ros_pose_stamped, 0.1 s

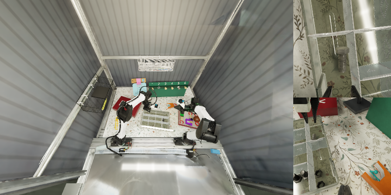R 288 -240 159, 39 79 -47, 89 -45 -1, 0. L 295 25 87, -22 -30 -93, -95 29 13, 23. Camera -147 49 897, 61 1 -79, -1 -100 -2
right_pose: {position: {x: 0.2880, y: -0.2395, z: 0.1590}, orientation: {x: -0.731, y: -0.446, z: -0.437, w: 0.274}}
right_gripper: {position: 0.0000}
left_pose: {position: {x: 0.2948, y: 0.0249, z: 0.0874}, orientation: {x: 0.595, y: -0.781, z: 0.054, w: 0.183}}
left_gripper: {position: 0.0228}

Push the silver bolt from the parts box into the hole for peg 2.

left_pose: {position: {x: 0.2898, y: 0.0154, z: 0.0692}, orientation: {x: 0.595, y: -0.782, z: 0.028, w: 0.186}}
left_gripper: {position: 0.0222}
